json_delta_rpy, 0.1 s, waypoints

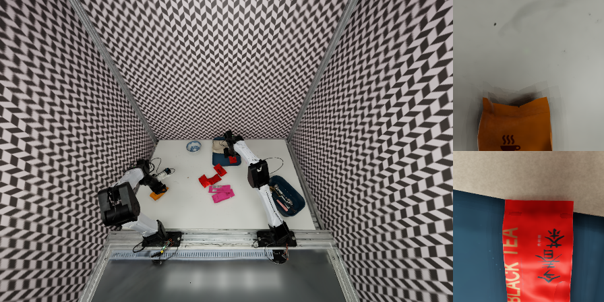R 522 -83 68, 31 3 -95, 14 -99 1, 71. L 281 376 58, 14 -15 -98, -68 -73 1, 78. Camera -112 -53 899, 63 1 -78, 0 -100 -1

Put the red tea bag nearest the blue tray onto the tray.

{"right": {"position": {"x": -70.0, "y": 40.1, "z": 40.0}, "rotation": {"roll": 0.0, "pitch": 1.0, "yaw": 4.3}, "grip": 0.79}, "left": {"position": {"x": -0.4, "y": -0.2, "z": -0.2}, "rotation": {"roll": 0.1, "pitch": -0.1, "yaw": 0.0}}}
